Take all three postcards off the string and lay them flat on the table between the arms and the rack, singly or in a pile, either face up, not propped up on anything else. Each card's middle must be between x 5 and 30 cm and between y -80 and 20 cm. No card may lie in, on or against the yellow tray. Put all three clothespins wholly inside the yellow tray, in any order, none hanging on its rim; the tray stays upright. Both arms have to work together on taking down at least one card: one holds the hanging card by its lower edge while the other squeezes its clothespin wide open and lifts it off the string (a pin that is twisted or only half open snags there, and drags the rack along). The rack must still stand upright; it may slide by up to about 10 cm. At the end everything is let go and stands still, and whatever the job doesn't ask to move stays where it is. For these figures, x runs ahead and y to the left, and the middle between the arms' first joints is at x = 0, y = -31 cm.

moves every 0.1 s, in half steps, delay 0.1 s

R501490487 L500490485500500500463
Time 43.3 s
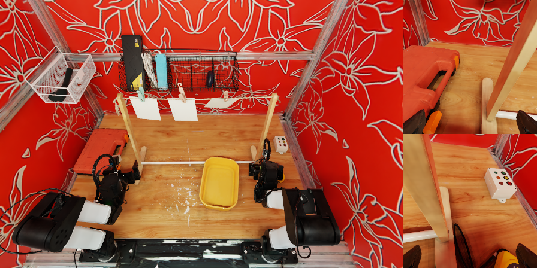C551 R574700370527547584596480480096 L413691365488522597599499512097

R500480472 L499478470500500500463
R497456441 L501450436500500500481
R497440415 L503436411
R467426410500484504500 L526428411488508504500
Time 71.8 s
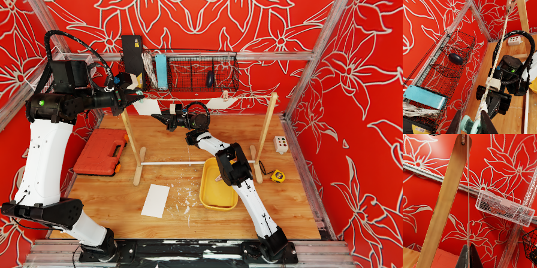C551 R449638391408462489504464593001 L451600374575535557534554423022

R503492499 L500510500493500502490
R503494499 L500510500493500502490
R503494499 L500510500493500502490
R502494501 L499510502
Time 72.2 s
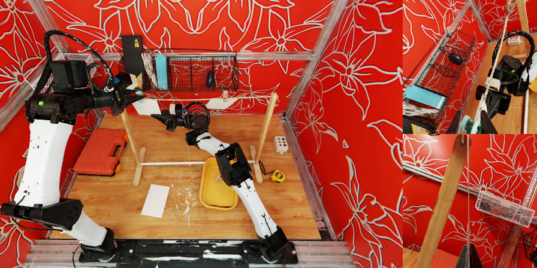C551 R449638391408462489504464593001 L451600374574535557534554423022

R504494501 L500510504
R502494501 L500508504
R502494501 L500508504
R500494500 L500508504
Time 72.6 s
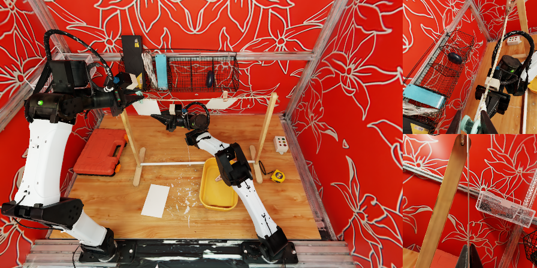C551 R449638390408462489504464593001 L451600373574536557534553422022

R502496501 L500508504
R502496501 L501508503
R500496500 L501508503
R501496498 L501506503
R501494498 L501506503
R502496501 L501506503
R500496500 L501506503
R500496500 L501506503
R500496500 L499506502
R502496501 L499506504
R502496501 L499506502
R500496500 L501506503
R501496498 L501504503
R500496500 L499504502
R499502502 L500496496
R499508504501502498500 L500486489
R498520510501502496500 L499474480
R495530513500504494500 L498460471
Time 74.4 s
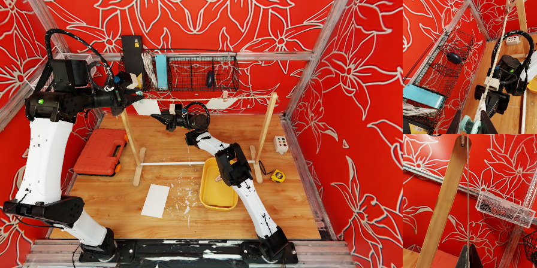C551 R449638390408462489504464593001 L451600374574537556534552421021

R494536515501504492500 L497452464
R495542517500504489500 L496446460507498498490
R495542517497502490500 L496448460512498498490
R493542517495502490500 L498448463514498497490
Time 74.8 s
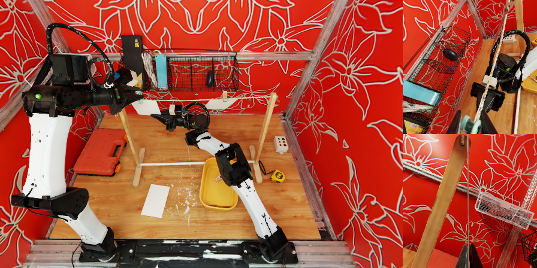C551 R449638390408462488505461592001 L451599373573541554534547418021

R495540517493502491500 L500448468514500497490
R495540517493502491500 L499448470517500496490
R495540517493502491500 L501448470517500496490
R497540518491502490500 L501448470517502494490
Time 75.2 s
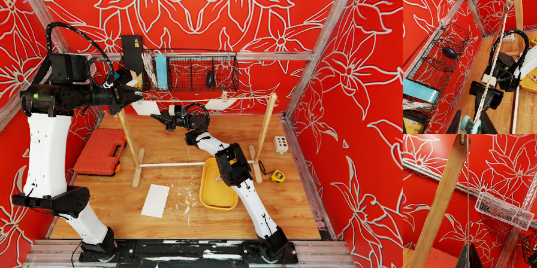C551 R449638390408462488505460591001 L450599372573542554534546418021

R497538518491500490500 L501450470517502496490
R498536516490500492500 L502450473517502496490
R499532513494500493500 L502454477517502496490
R497524501 L503468488514502497490
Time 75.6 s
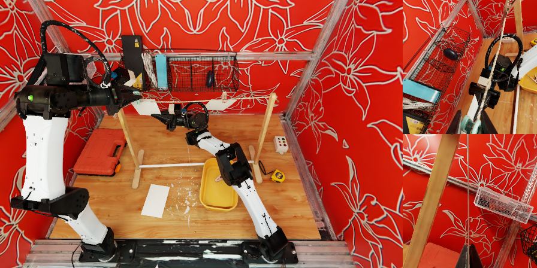C551 R449640393407465491505463593001 L450596369573541555534548419021

R494522493 L503484503510502497490
R492520493 L503498519
R492520493 L501506524
R496518494 L501510520
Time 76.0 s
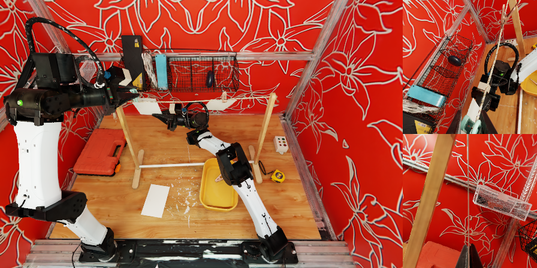C551 R449641394407465492505464593001 L451592366574536557534552422021

R498510493 L500510517
R499500491 L501510513
R499496491 L499506508
R498494493 L499504502
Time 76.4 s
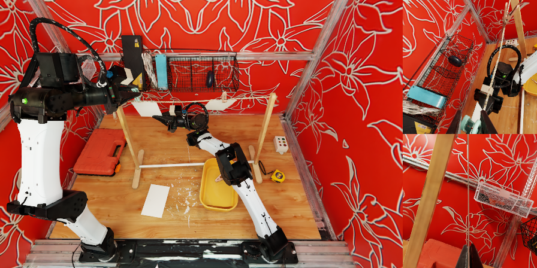C551 R449643394406466491504464593001 L451593369574536556534552422021

R500496496
R499496497
R501496498 L500498496
R500496500 L500498496
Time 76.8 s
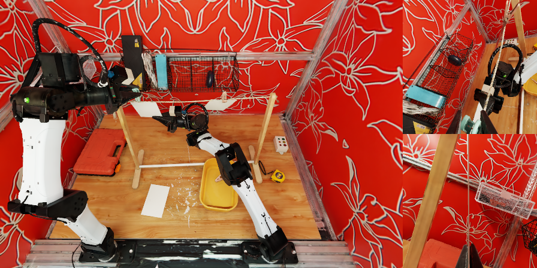C551 R449643393407466491504464593001 L451594369574537556534551421021

R500496500 L500498496
R500496500 L500498496
R500494500 L500496496
R500494500 L500496496
R500494500 L500496496
R500496500 L500496496
R500498485492502499500 L499494480499498502490
R500502472483506500500 L498494467497498503490
R503504439466512499500 L498496435490496505490
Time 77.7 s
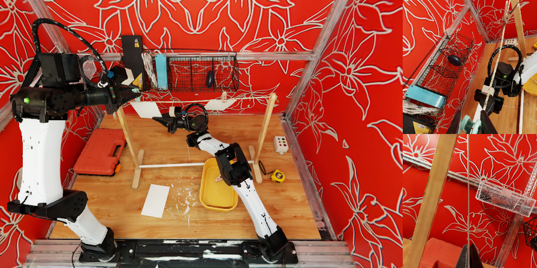C551 R448647392406468492503467595001 L451593368574537556534551421021

R505476410460520504500 L500498408486492508490
R510452386453528505500 L523528397479488511490
R511440380450534508500 L545558402471484514490
R513458389441540507500 L564598441466480515490
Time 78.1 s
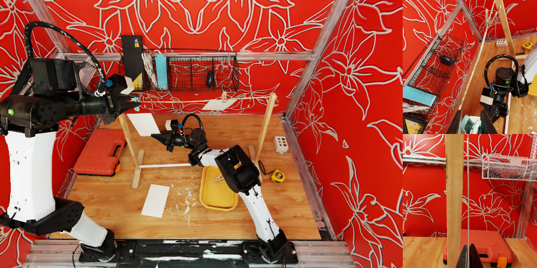C551 R447656379403475504506493600001 L453592357574540554532550419021

R516488405431542505500 L569614493468474515490
R517522425425544500500 L573622533470468516490
R519542436419544498500 L579614546475466514490
R519552447417546498500 L581604540480466512490
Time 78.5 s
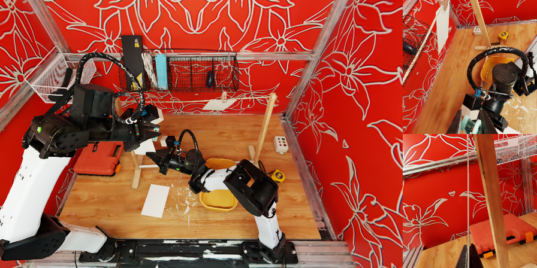C551 R447657353405485527522528593001 L469612343568559544528535411021

R522556450417546498500 L585600536481468510490
R523558453417546498500 L589604535481468510490
R525564454417546498500 L595610533479470511490
R525568452417546498500 L598618530479472511490
